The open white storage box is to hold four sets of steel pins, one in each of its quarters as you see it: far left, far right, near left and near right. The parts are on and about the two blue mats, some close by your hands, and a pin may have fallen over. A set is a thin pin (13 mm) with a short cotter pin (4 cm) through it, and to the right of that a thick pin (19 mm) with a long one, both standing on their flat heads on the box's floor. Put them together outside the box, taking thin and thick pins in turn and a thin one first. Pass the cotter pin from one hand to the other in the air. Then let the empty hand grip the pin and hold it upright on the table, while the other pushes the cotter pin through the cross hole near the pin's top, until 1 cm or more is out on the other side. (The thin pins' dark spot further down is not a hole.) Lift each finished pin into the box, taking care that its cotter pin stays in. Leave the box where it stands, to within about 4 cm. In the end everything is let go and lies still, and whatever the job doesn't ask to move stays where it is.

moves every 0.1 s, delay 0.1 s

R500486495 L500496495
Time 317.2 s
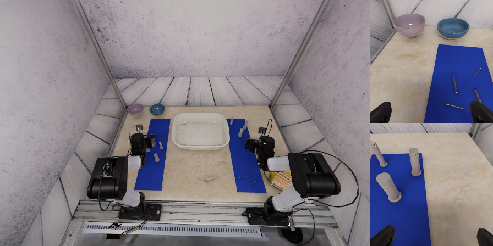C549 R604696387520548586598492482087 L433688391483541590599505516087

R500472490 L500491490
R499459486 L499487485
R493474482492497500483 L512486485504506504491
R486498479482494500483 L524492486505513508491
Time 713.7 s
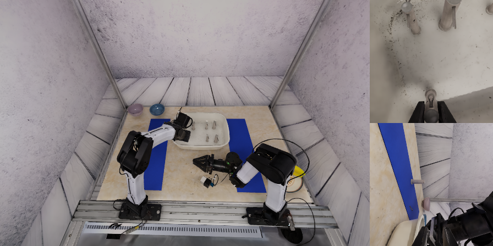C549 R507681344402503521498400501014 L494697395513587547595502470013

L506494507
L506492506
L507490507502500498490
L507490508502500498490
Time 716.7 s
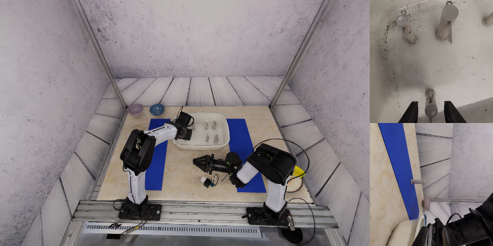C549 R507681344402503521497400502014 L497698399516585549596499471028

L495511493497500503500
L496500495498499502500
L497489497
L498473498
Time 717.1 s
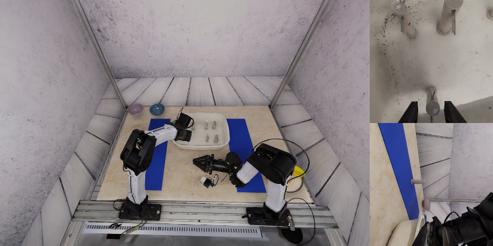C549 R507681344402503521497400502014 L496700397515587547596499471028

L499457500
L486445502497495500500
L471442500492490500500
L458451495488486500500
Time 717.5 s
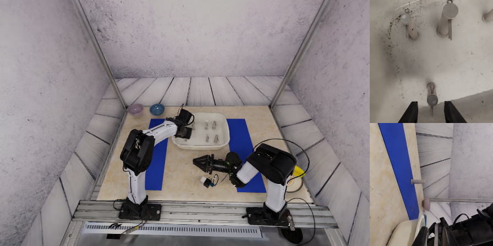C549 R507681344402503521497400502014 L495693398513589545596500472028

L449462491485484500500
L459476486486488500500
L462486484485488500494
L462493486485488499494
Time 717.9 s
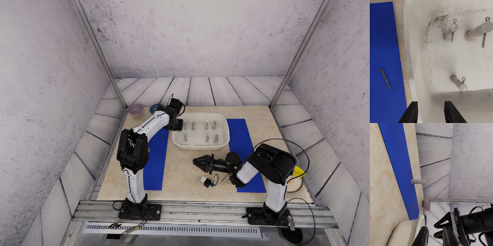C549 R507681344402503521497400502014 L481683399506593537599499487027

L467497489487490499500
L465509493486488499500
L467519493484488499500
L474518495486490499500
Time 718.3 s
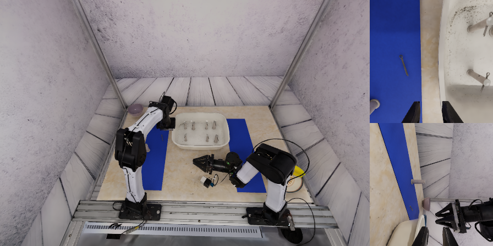C549 R507681344402503521497400502014 L470683398502596527600498499023

L474522496486488499500
L476523497486487498500
L481519498489489498500
L483521499488488498500
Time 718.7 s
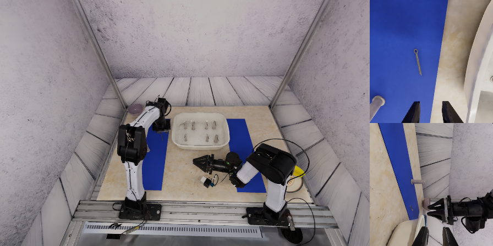C549 R507681344402503521497400502014 L462692399499599514599499511023

L487520499488488499500
L490518500489489499500
L492513497491491499500
L495509495493494499500
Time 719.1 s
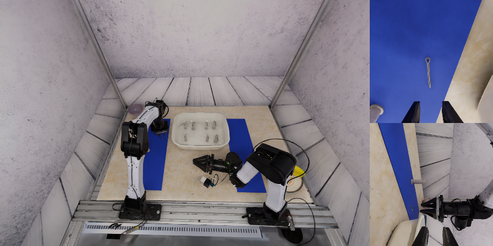C549 R507681344402503521497400502014 L458700401498600505598501520023

L498506498496496499500
L500506500497497499500
L500507501498497499500
L500504501498497498500
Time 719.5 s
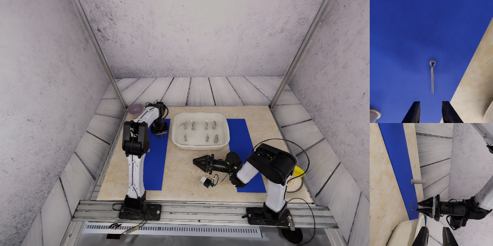C549 R507681344402503521497400502014 L457704401498600501597502523023

L500503502
L500503502
L500505503
L499504503
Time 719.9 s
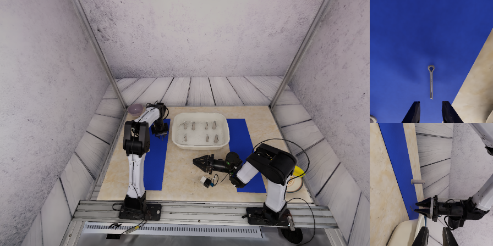C549 R507681344402503521497400502014 L457706401499600500597501524023

L499501502
L499498502
L499497501
L499497501
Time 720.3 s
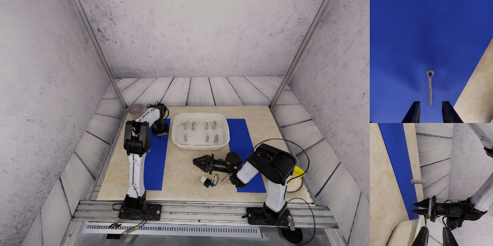C549 R507681344402503521497400502014 L457708402499600501597501524023

L498498498
L498499497
L499500496
L500500497
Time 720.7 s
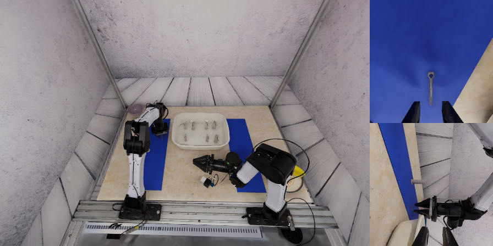C549 R507681344402503521497400502014 L457707403500600501597500526023

L501500498
hold
hold
hold
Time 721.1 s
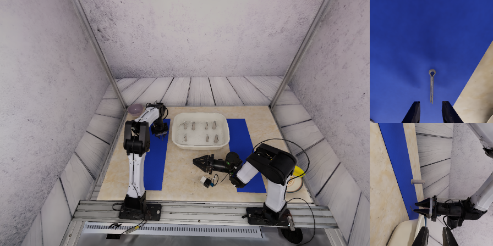C549 R507681344402503521497400502014 L457707402500600499597500526023

hold
L501505500501502501500
L501509500
L501512500
L500515498
L500515498
L500515498
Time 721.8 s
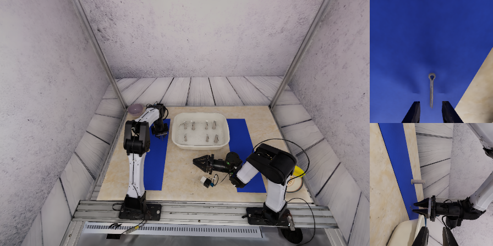C549 R507681344402503521497400502014 L457709402500600500597500526023

L501513499
L501512499
L500510499
L500509498
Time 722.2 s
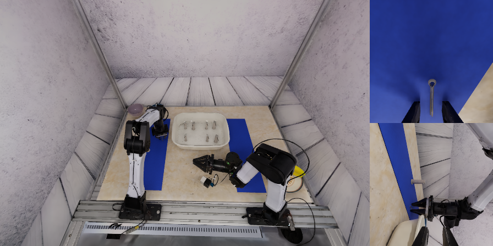C549 R507681344402503521497400502014 L457711402500600500597500526023

L500508498499502500495
L500507497499502500495
L500507497499501500495
L501506497499502500495
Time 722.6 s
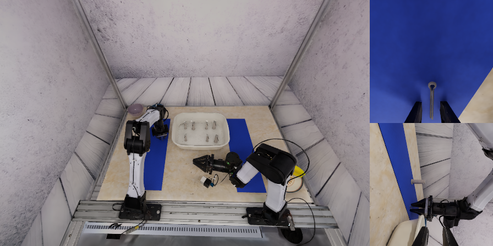C549 R507681344402503521497400502014 L457712402500600500597500526018

L500506497499502500495
L500506497499501500495
L500506497499501500495
L500506497499501500495
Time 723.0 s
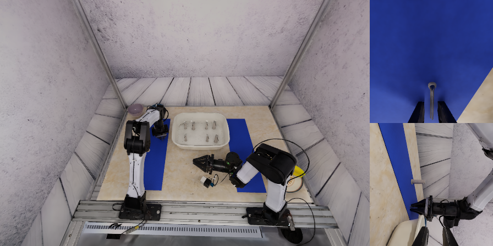C549 R507681344402503521497400502014 L457712403500600501597500525012

L500506496499501500495
L500506496498500500495
L500506496498500500495
L500506497
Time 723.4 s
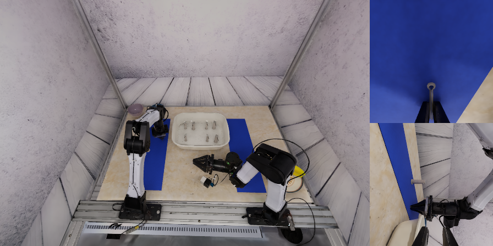C549 R507681344402503521497400502014 L457712403500600501597500525003

L500506497
L500506497
L500506497498500500508
L500498497
L500491497
L500479497
L500466497
L502464490499508500500
L503465485501517500500
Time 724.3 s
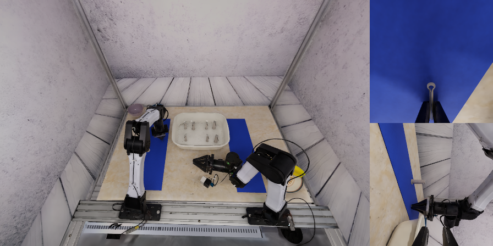C549 R507681344402503521497400502014 L456710401499600498597501524003

L504469476502524499500
L506464475504527498500
L508460480506529497500
L509460485508530497500
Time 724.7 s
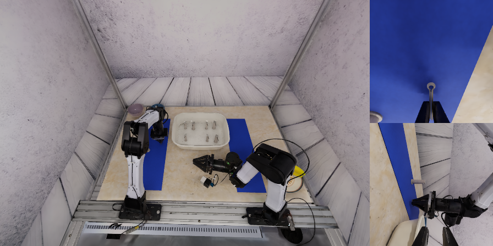C549 R507681344402503521497400502014 L457708392499600493600501504003

L510464484508530497500
L510467483507531497500
L510467483507531497500
L510467485507531497500
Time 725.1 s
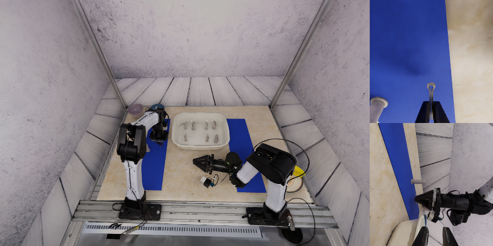C549 R507681344402503521497400502014 L459703384499600493597499475003

L511468484507530497500
L512468483507530497500
L512469482506530496500
L512470482506530496500
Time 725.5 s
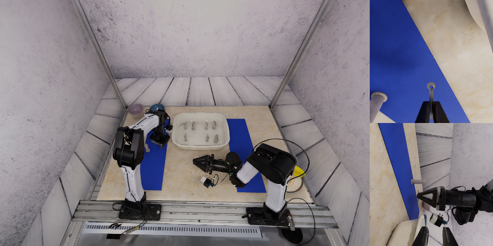C549 R507681344402503521497400502014 L461699377500600494586497449003

L512470482506530496500
L513471480505530496500
L514471480505530496500
L514471480505530496500
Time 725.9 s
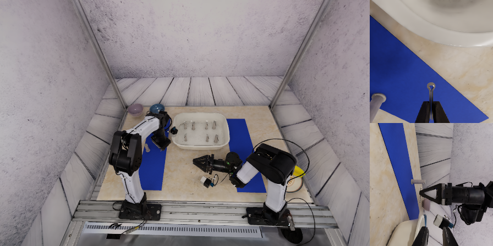C549 R507681344402503521497400502014 L464695371500600496567497426003

L514472479504530496500
L514473479504530496500
L514474479504530496500
L514474478504530496500
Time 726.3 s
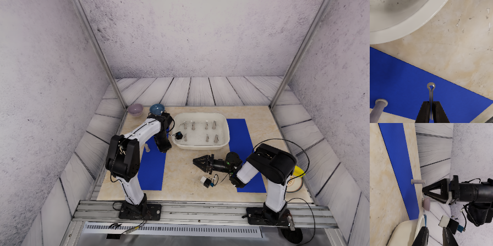C549 R507681344402503521497400502014 L468692365501600496543496410003

L514474478504530496500
L515474479504530496500
L515475479504530496500
L515476478503529496500
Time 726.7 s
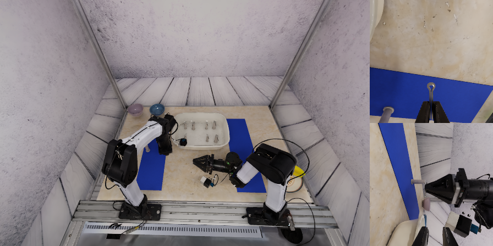C549 R507681344402503521497400502014 L472689359501600497515497401003

R485500503 L513477479503527496500
R474500506 L512478481503524496500
R466499509 L510479484503521496500
R475500509 L507481488503514496500
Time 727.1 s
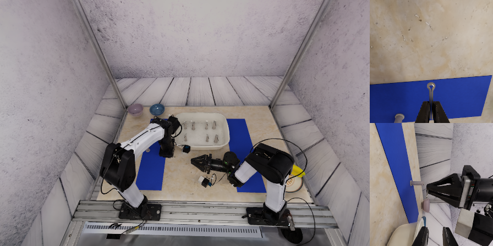C549 R503681344402502520498400501014 L475687354502600497489497401003

R481502509 L504483492502509496500
R483503509 L502484494502504497500
R481502508 L502485495502503497500
R482501507500501500500 L502485495502501497500
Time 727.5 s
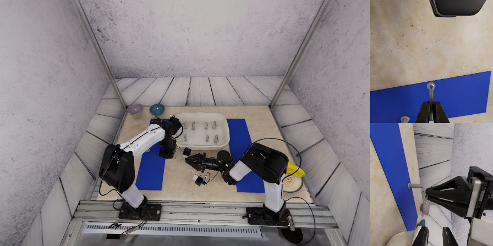C549 R497681346402503520498400501014 L476686353502600497480497402003

R485501506 L502485496502501497500
R487501506 L503486497502501497500
R488500505 L503489499502501497500
R488500505 L503493501
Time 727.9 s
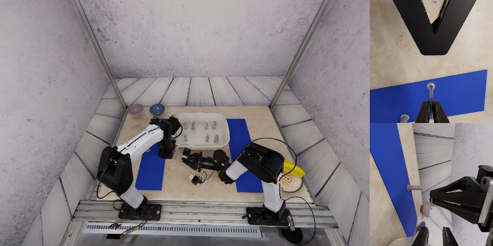C549 R493681347402503520497400501014 L476684351503600497479498402003

R487500505 L502496503
R490500504 L502497503
R493500504 L501498502
R495500503
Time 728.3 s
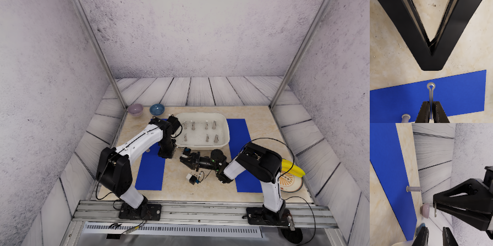C549 R490681348402503520497400501014 L477682351505600498478499402003

R496499503
R496499503
R496499503
R496499502
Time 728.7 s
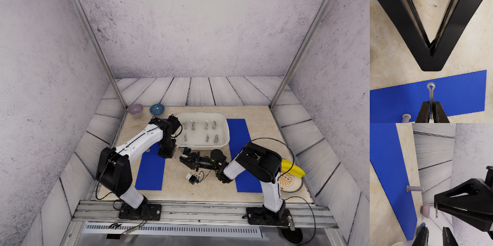C549 R490681348402503520497400501014 L477682351505600498478500402003

R498500501
hold
hold
hold
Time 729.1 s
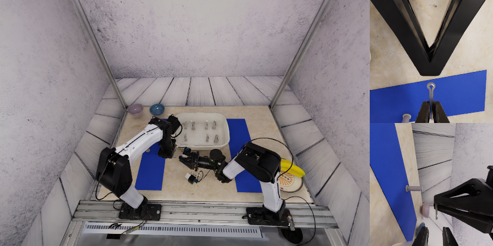C549 R489681349402503521497400501014 L477682351505600499478500402003

R494499501
R490499502
R487499502
R489501501
R493502501
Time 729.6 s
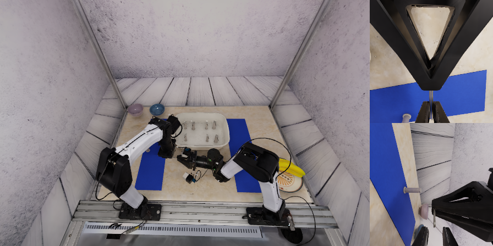C549 R486681349402502521498400501014 L477682351505600499478500402003

R494502502
R494501502
R494500502
R494501501
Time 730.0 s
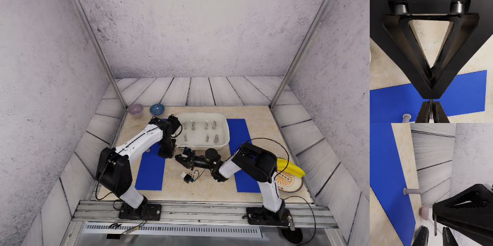C549 R484681350402502521498400501014 L477682351505600499478500402003

R495501501
R497501501
hold
hold
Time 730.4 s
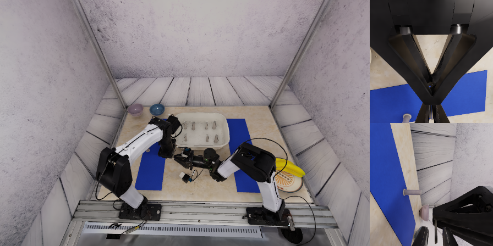C549 R482681350402503521497400501014 L477682352505600499478500402003

L500501500500499500508
R500500500500500501495
R500500500500500501495
R500499500500500501495
R500497500501500501495
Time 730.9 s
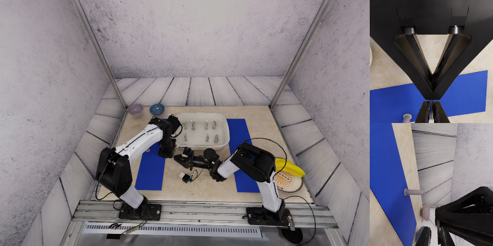C549 R482682350402503521497400501008 L477682352505600499478500402003

R500498500500500501495
hold
hold
hold
R500500500500500500507
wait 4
L499500500500500501514
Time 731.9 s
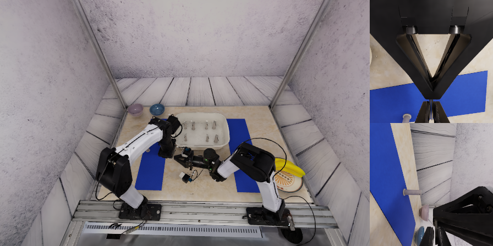C549 R482682350402502521498400501003 L477682352505600499479500402003

L500500500500500501512
L500500500500501501507
hold
hold
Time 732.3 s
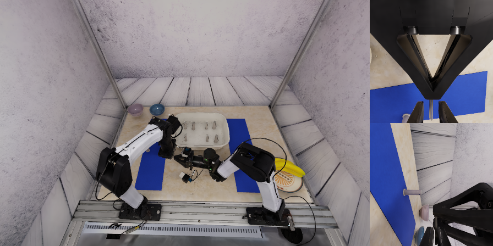C549 R482682350402502521498400501003 L477682352505600499479500402015

hold
L497495501
L496490501
L494483501
L493477503
L481477507500499496510
L467479510499497493510
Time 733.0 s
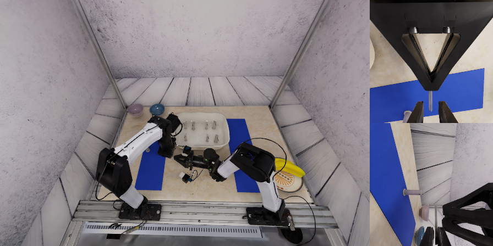C549 R482682350402502521498400501003 L477678352505600499478500402017

L459481512498495490506
L463487515498497487511
L468493518499500486511
L470499520499501485506
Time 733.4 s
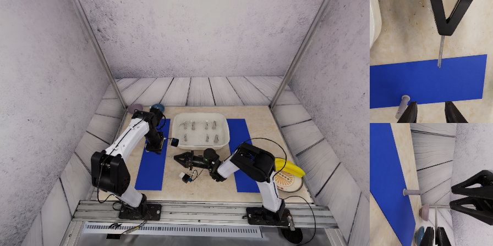C549 R482682350402502521498400501003 L462674357513599499488501401032

L483501515499503488500
L486507518498502488506
L484510522499502488506
L478513528499499486500
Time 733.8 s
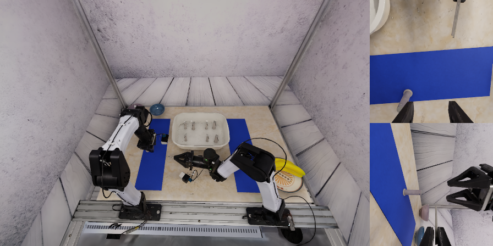C549 R482682350402502521498400501003 L454675362522598498490500400039

L482510523500499489500
L485512524501500489500
L485514526502500488500
L483517529502499487500
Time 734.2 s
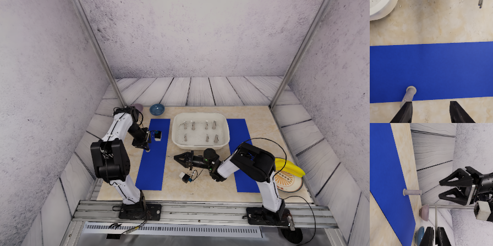C549 R482682350402502521498400501003 L446680368530595497494499400040

L484516524501498489500
L490515520502499489500
L494513518502499490500
L495513516502499490500
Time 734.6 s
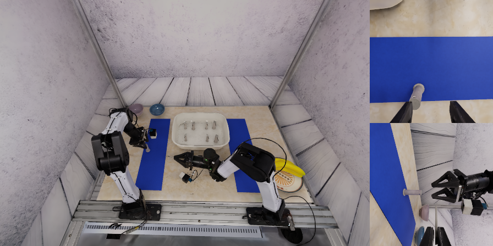C549 R482682350402502521498400501003 L440686374538592497497498400040

L494513515502499491500
L496511513502499492500
L497508512502499493500
L497507511501499493500
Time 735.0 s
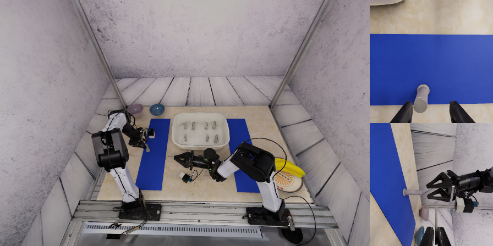C549 R482682350402502521498400501003 L438690376543590498498499400040

L497507510501499493500
L496508509501498494500
L497508508501498494500
L498506507500499495500
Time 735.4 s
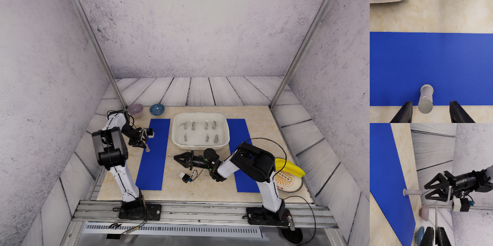C549 R482682350402502521498400501003 L437692378546589499499499400040

L499505505500499495500
L500503504500500495500
L500501504500499496500
L500501504500499496500
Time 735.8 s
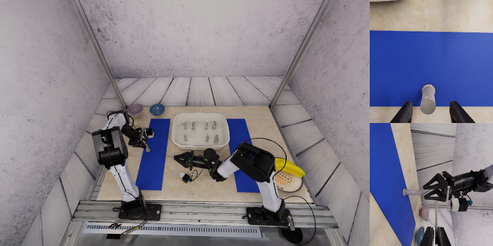C549 R482682350402502521498400501003 L437693379546589499499499400040

L500502504500499496500
L500502502500500497500
hold
hold
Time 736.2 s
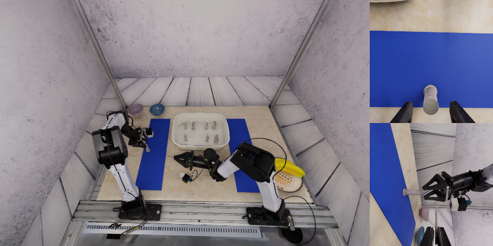C549 R482682350402502521498400501003 L437693380549587500500500400040

hold
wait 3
L497504499499494500500
L494508500499488500500
L494513500499489500500
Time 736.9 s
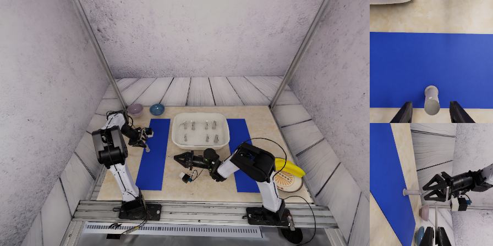C549 R482682350402502521498400501003 L437694380549587500501500400040

L496513500500492500500
L498509502501495500500
L500507502502497500500
L500508501
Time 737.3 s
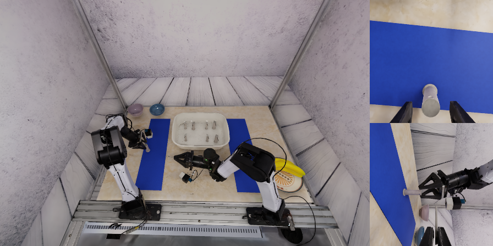C549 R482682350402502521498400501003 L435697380550587503507499400040

L500510500
L500510500
L500509500
L500509499
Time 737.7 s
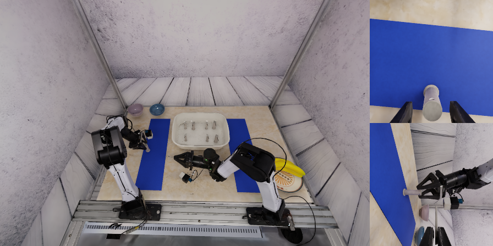C549 R482682350402502521498400501003 L435699380550587504508500400040

L500508499
L501507498
L501506498
L501505498
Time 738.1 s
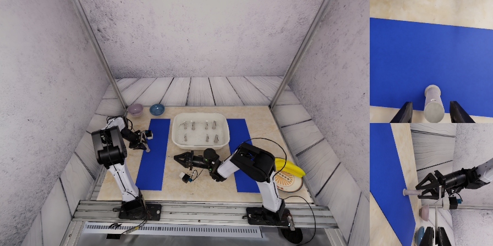C549 R482682350402502521498400501003 L435700380550587505508501400040

L501505498
L501505498
L501504498
L500502499
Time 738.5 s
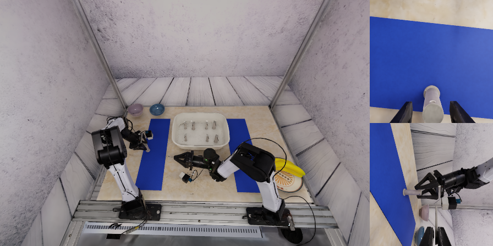C549 R482682350402502521498400501003 L435701380550587504509500400040

hold
hold
hold
hold
